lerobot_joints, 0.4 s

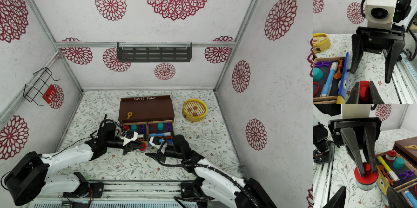R joints 40 53 17 14 -33 -11, 166 -44 168, 26 92 -30, 96 -27 1, 60. L joints -38 74 30 19 48 19, 178 -1 180, 0 -96 -28, -100 0 0, 14. Camera -139 -87 894, 64 1 -77, 0 -100 -1
{"right_j1.pos": 39.9, "right_j2.pos": 53.2, "right_j3.pos": 17.4, "right_j4.pos": 13.6, "right_j5.pos": -32.8, "right_j6.pos": -11.0, "right_grip.pos": 64, "left_j1.pos": -38.4, "left_j2.pos": 74.0, "left_j3.pos": 29.7, "left_j4.pos": 19.2, "left_j5.pos": 48.1, "left_j6.pos": 18.7, "left_grip.pos": 15}

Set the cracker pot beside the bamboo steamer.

{"right_j1.pos": 42.6, "right_j2.pos": 58.3, "right_j3.pos": 20.2, "right_j4.pos": 13.5, "right_j5.pos": -30.1, "right_j6.pos": -12.2, "right_grip.pos": 66, "left_j1.pos": -38.4, "left_j2.pos": 74.0, "left_j3.pos": 29.7, "left_j4.pos": 19.3, "left_j5.pos": 48.0, "left_j6.pos": 18.7, "left_grip.pos": 0}
